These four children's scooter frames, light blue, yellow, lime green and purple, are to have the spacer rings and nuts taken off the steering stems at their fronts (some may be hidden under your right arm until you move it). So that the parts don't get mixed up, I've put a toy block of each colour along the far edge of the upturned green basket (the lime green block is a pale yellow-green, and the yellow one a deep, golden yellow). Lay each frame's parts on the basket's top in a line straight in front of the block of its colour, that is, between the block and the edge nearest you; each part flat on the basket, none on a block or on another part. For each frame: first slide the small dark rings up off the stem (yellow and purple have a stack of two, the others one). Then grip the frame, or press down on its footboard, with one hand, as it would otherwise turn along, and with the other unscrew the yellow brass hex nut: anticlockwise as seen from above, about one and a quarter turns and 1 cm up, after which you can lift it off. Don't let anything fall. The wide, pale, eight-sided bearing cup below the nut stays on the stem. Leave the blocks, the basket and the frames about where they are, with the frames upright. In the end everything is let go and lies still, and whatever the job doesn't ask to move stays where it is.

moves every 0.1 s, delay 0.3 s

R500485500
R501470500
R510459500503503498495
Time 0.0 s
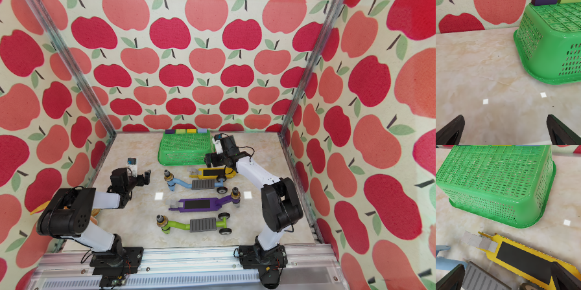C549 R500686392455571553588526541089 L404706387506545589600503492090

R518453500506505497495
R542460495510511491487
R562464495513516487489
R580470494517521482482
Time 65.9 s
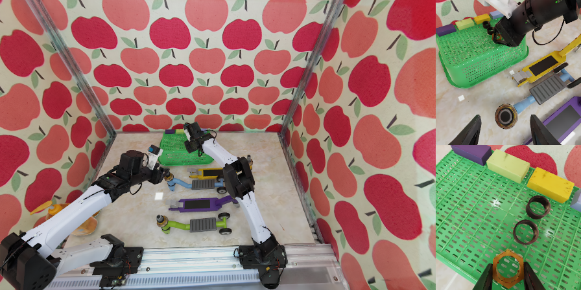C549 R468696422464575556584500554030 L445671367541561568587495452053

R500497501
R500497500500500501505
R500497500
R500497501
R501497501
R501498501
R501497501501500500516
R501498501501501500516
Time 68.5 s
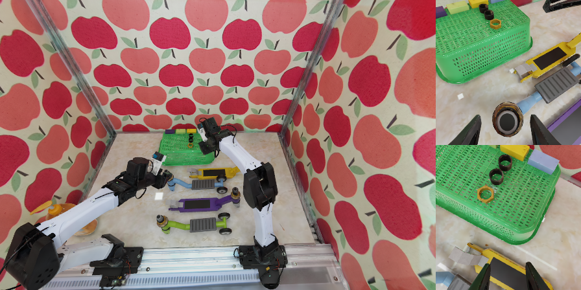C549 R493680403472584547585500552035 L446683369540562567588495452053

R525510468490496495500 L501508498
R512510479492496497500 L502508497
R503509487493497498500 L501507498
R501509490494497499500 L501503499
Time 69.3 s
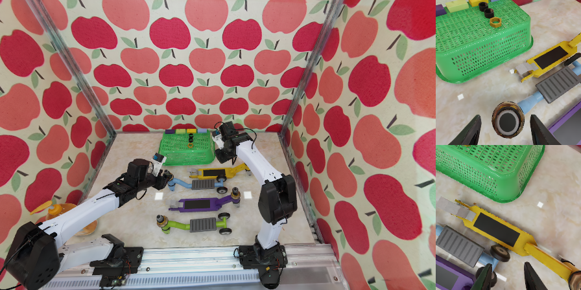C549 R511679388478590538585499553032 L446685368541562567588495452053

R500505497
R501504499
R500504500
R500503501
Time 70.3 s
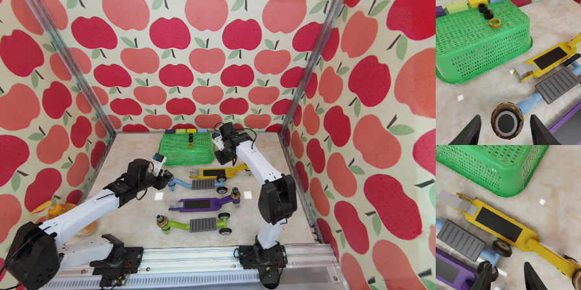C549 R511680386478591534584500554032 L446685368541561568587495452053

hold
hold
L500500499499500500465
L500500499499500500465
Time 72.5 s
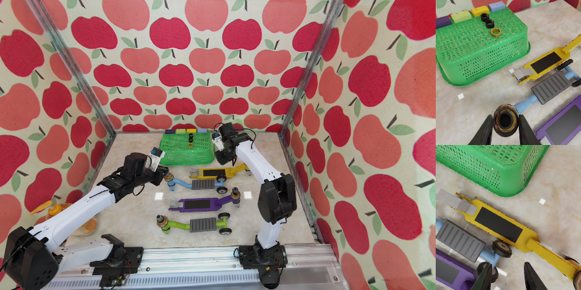C549 R511681386478592534584500554032 L446675369540562567588495452027

L529498550500500502490
L534496559
L540492567504500501490
L543489571506500500490
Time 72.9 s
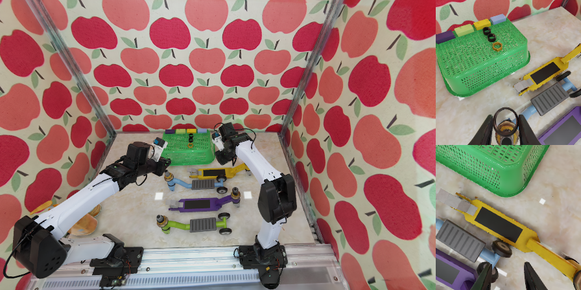C549 R511681386478592534584500554032 L450670377540564566588495452027

L543493572506500500490
L542498571506500500490
L540506567504500501490
L538513563503500501490
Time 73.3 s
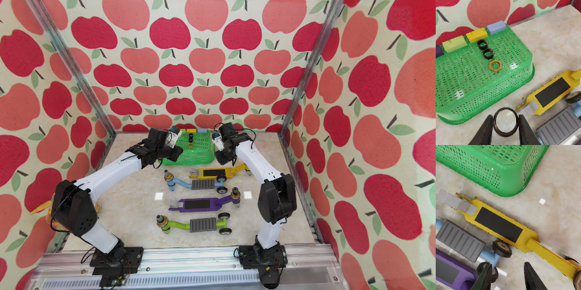C549 R511681386478592534584500554032 L461672397538567564588496452027

L534516555
L530519548501501502490
L524518537
L520517529
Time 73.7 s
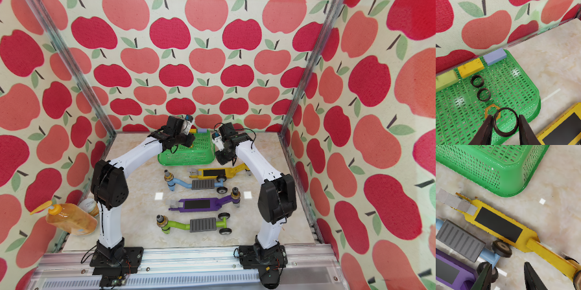C549 R511681386478592534584500554032 L474675420538565567588498453027

L513521518
L510525512
L507529506
L506528505
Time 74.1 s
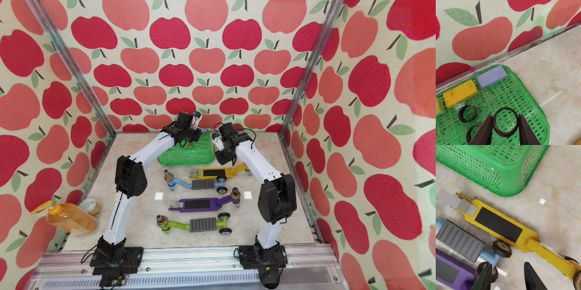C549 R511681386478592534584500554032 L481681433537564567588498453027

L506525504
L506522505503501501490
L506513506504501500490
L507509506504501500490
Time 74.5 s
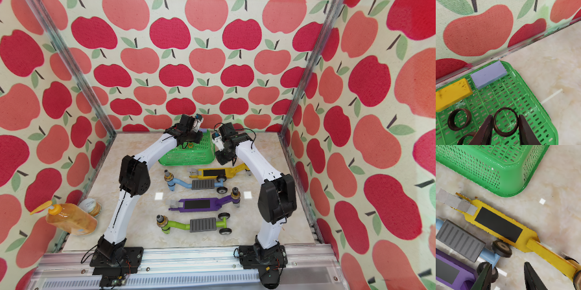C549 R511681386478592534584500554032 L481688434536567565588498453027

L506508506504501500490
L506507505503501501490
L506508504503501501490
L505508504
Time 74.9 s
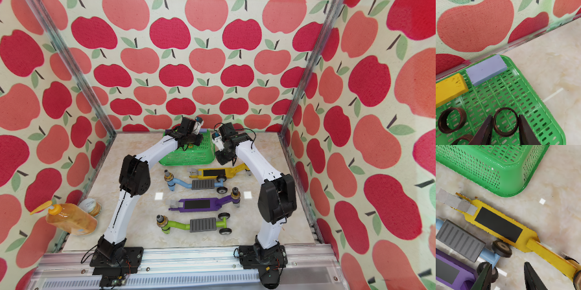C549 R511681386478592534584500554032 L481691434536567565588498453027

L505508504
L505508504
L504508503
L503507501
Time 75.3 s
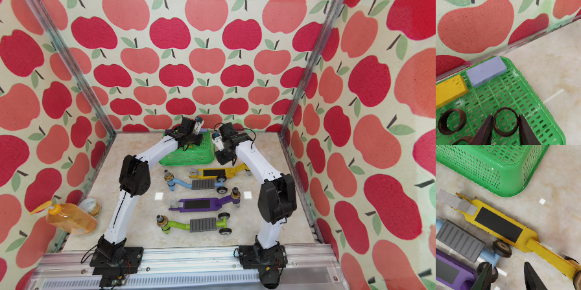C549 R511681386478592534584500554032 L481691434536566566588499453027

L501503501
L500500501
L500498501
hold
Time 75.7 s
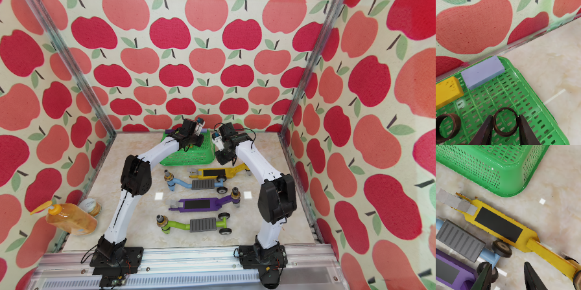C549 R511681386478592534584500554032 L483694435536566566588500452027

hold
hold
L500500500
L501501501
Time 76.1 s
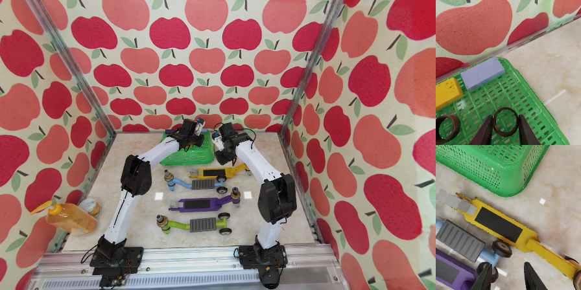C549 R511681386478592534584500554032 L483694435536565567588501452027

L501502502
L502503502
L502500502
L502497502
L502497502500500499508
L502497502
L502497501
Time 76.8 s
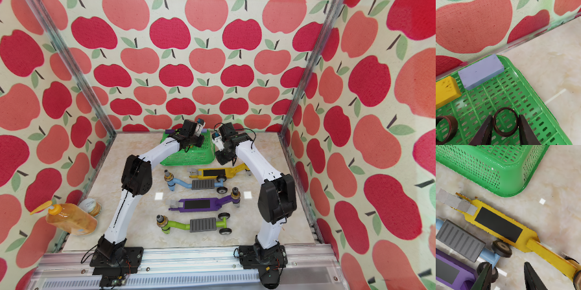C549 R511681386478592534584500554032 L483695435536566566588501452027

L502497501
L501497500
L501497500500500500519
L500497499500500500519
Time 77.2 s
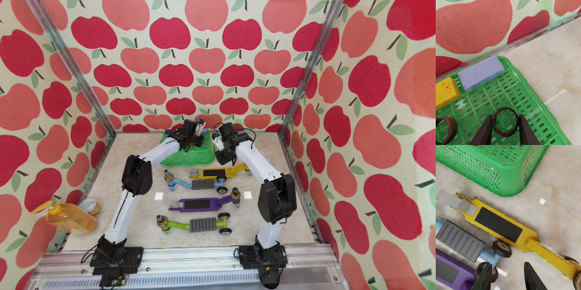C549 R511681386478592534584500554032 L483695436536565567588501452028

L500498499500500500511
hold
hold
hold
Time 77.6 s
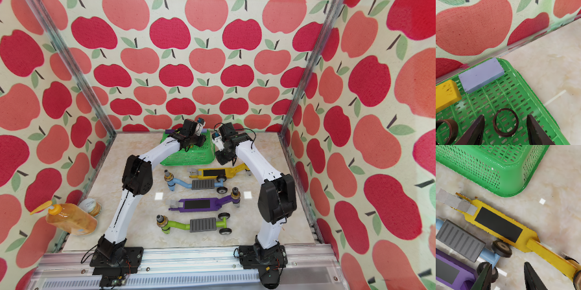C549 R511681386478592534584500554032 L483694436536565567588501452045

L498483497
L497466496
L493455488500506503500
L489451481500511506500
L478461463497521514500
L471460450497530518500
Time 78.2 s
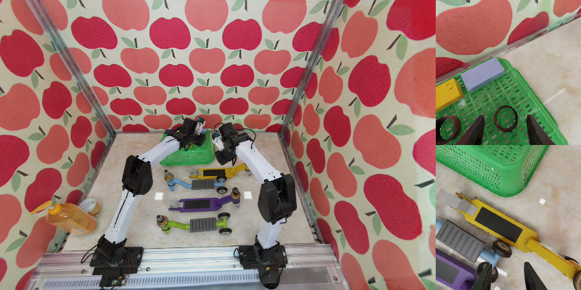C549 R511681386478592534584500554032 L483691436536566566588501452046

L461454438497540522500
L454456429497546525500
R488504492497499502490 L451466419495551529505
R475508485495498503490 L451475412493555532505
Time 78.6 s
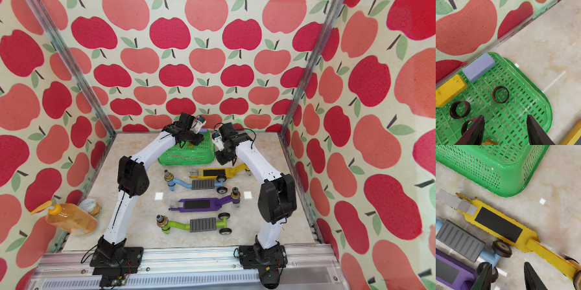C549 R511681386478592534584500554032 L480683426539573556576509435046

R456516473491496505483 L453482411492556532500
R440522463487494507487 L452485412491555531500
R439530463485494508482 L454488420493548527500
R445535466484496509489 L457489428497542523500
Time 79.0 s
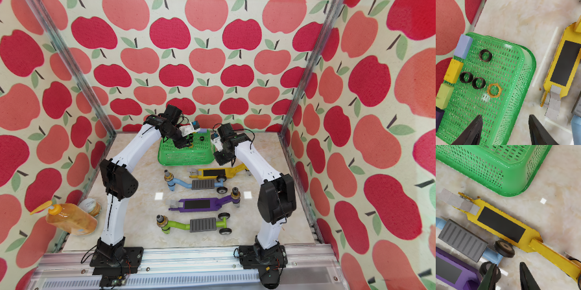C549 R508682384477592532584501555020 L467673407537586534534522409050

R462540476488499507500 L461491438500537519500
R473543485493501505500 L465493446501533518500
R483542494497501504500 L473500456500528515500
R486541500500501504500 L477510462497523514500
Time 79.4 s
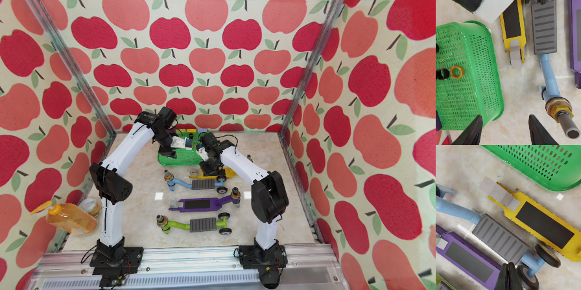C549 R491691373471594518579513560000 L456671386524596514485518403050

R488530504501500505500 L481518469494515511500
R489520504502500504500 L484520475493509508500
R489511504502499504500 L489511482495505505500
R490509503501499504500 L494502488498503502500
